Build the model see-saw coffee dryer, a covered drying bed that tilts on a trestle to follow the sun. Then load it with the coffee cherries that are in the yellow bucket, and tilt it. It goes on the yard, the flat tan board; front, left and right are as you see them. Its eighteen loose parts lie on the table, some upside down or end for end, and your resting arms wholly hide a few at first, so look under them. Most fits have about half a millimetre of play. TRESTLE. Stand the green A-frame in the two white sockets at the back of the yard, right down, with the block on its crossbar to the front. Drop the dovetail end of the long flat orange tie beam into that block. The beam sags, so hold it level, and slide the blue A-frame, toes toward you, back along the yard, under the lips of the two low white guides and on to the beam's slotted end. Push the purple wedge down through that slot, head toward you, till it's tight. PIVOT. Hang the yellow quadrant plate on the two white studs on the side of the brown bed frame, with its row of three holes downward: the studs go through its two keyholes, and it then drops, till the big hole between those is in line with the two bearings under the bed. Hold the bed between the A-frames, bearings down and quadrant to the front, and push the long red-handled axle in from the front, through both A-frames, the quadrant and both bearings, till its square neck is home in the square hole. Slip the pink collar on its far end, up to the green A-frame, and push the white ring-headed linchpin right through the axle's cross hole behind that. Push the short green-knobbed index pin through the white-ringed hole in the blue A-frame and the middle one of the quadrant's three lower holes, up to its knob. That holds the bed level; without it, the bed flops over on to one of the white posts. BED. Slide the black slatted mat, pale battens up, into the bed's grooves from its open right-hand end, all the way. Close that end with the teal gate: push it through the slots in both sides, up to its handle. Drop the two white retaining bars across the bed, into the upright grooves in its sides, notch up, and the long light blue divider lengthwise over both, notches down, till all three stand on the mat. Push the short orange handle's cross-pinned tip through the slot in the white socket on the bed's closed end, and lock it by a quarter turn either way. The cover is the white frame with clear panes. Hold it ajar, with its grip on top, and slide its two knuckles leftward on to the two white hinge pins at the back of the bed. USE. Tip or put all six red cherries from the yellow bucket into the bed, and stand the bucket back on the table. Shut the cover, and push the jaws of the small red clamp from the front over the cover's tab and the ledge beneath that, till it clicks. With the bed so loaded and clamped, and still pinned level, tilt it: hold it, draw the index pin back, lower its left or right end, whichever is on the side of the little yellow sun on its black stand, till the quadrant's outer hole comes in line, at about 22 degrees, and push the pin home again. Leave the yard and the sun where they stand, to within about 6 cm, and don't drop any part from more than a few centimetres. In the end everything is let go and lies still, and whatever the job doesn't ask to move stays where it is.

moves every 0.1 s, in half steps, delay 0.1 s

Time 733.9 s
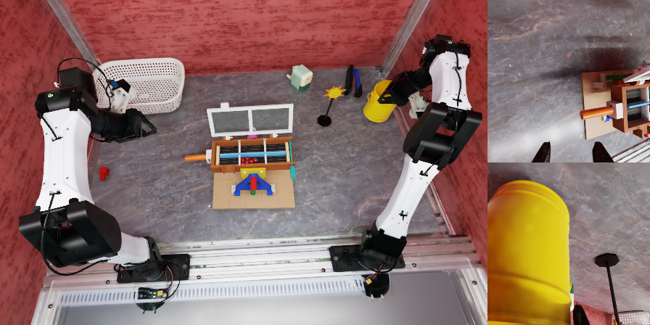C560 R605675411467590528440503420005 L430650361542582539590457494033

R492520471485500509495
R493516478490500507495
R495512484492500506495
R496504492
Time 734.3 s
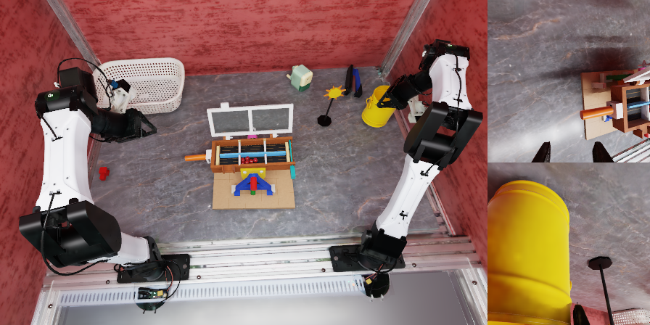C560 R604677408463590524439496420005 L430650361542582539590457494033

hold
R500496502
R502496504
R502496504
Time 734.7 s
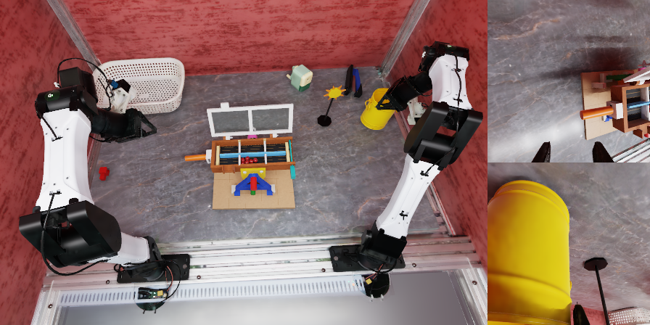C560 R604678407462590522439494421005 L430650361542582539590457494033

R502496504
R502496504
R502494504
R502496504
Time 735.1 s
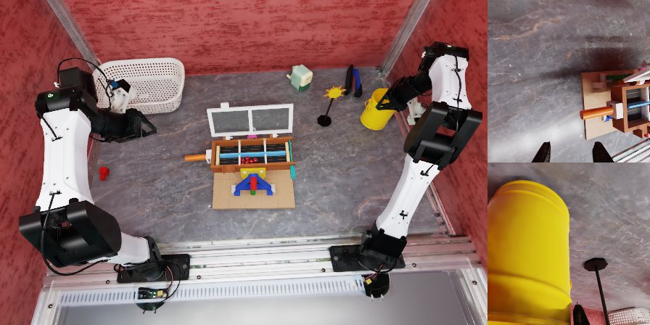C560 R604678407462590522440494421005 L430650361542582539590457494033

R502496504
hold
hold
hold
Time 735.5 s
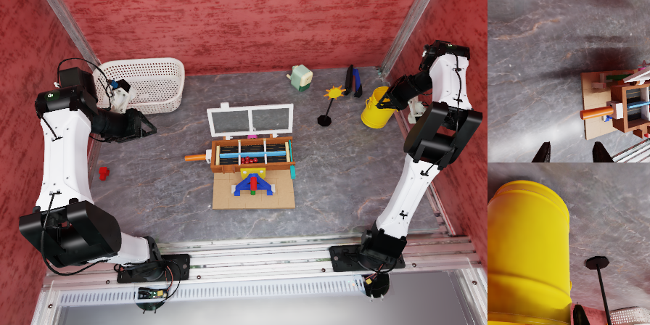C560 R604677408463590523440495420005 L430650361542582539590457494033

hold
R500508498498500498495
R498512496
R498516496498498496495
R498520494
R500516496498498494495
R500512496
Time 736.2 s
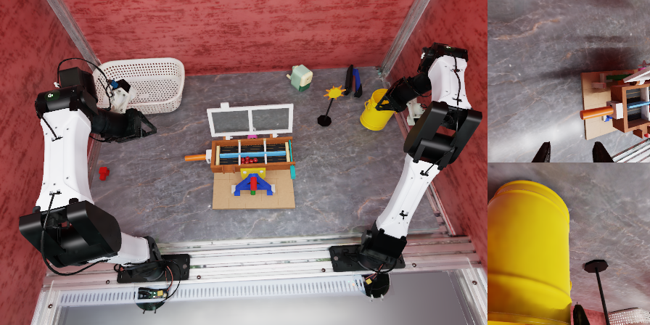C560 R604679407462590522440494420005 L430650361542582539590457494033

R502512496
R500512494
R500500500500500500495
R500500500
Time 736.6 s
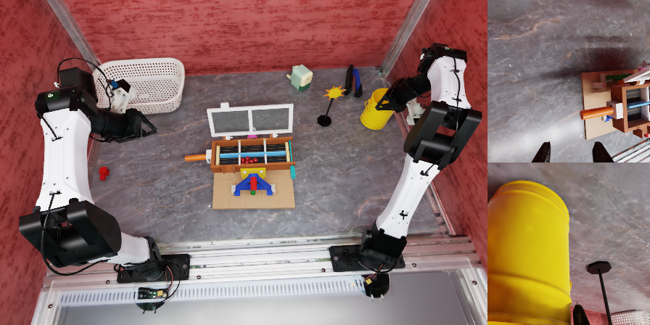C560 R604680408463590523440496420005 L430650361542582539590457494033

hold
hold
hold
hold
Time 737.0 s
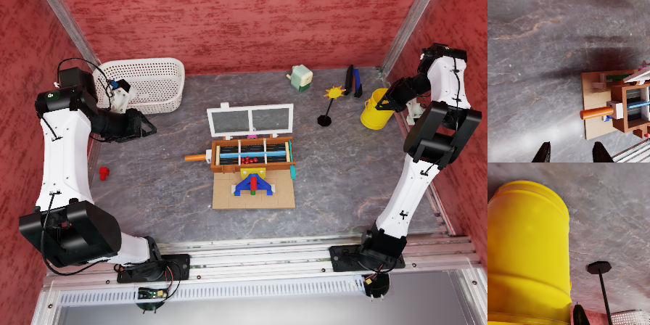C560 R604680408463590523440496420005 L430650361542582539590457494033

R498502500
R498506500
R498508500
R498512500
R498514500
R498516500
R498518496
R498516496
R500500500500500500495
hold
